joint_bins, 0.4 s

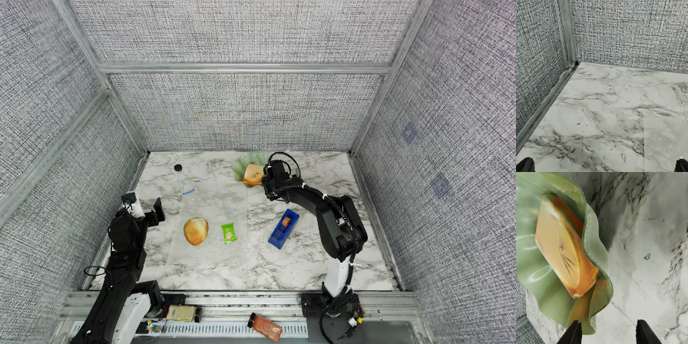R joints 26 108 74 -17 0 91, 443 -93 92, 57 28 -77, -70 -32 -63, 37. L joints 9 40 17 11 -3 0, 296 362 191, 95 20 -22, 21 -98 0, 93. Camera -125 -50 885, 64 0 -77, 0 -100 0

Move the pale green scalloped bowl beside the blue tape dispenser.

126 149 137 140 127 127 99 128 128 128 128 128 128 254
